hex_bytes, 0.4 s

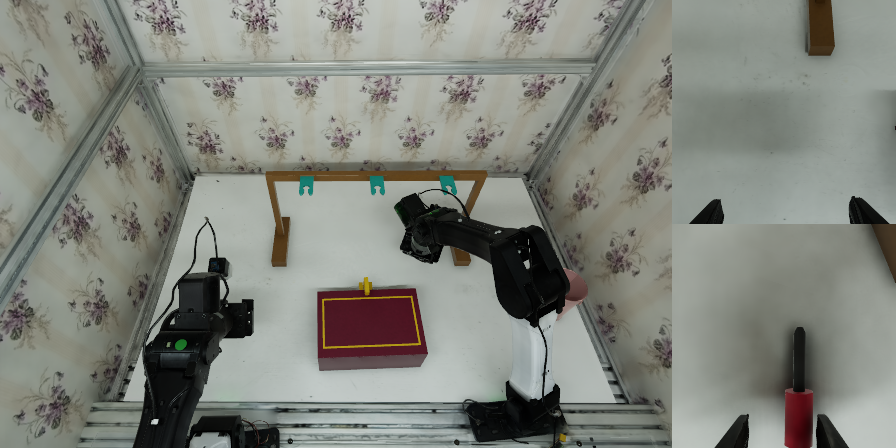R 234 861 567, 16 92 36, 91 1 -42, 38. L -222 711 327, -1 78 63, 100 0 1, 70. Camera 891, 0 79 61, 100 0 0

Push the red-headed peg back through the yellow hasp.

80480980D8068078059A1800800800800800800467
